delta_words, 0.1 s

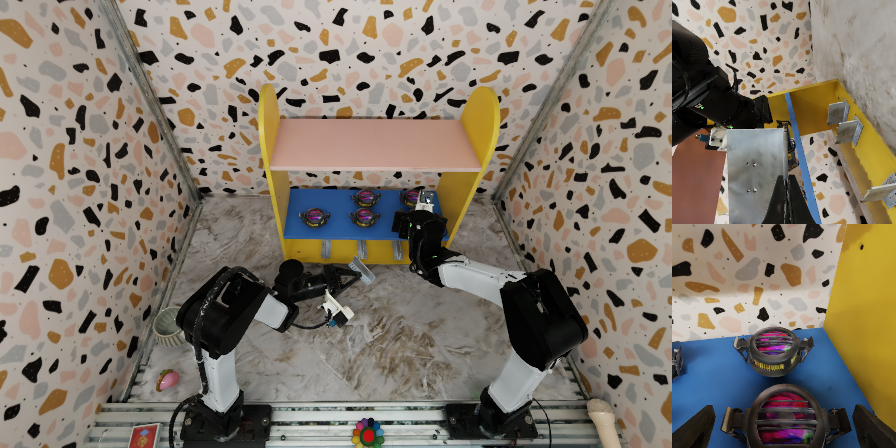R 245 682 606, 18 28 94, 98 -1 -18, 94. L 63 729 428, 95 4 29, -10 98 18, 2. Camera 880, 1 77 64, 100 -1 0

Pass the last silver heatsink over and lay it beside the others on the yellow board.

R left 7 up 16 near 41 tipaway 0 open 1 L right 8 down 10 away 11 tipnear 6 cw 5 tipright 1 close 2
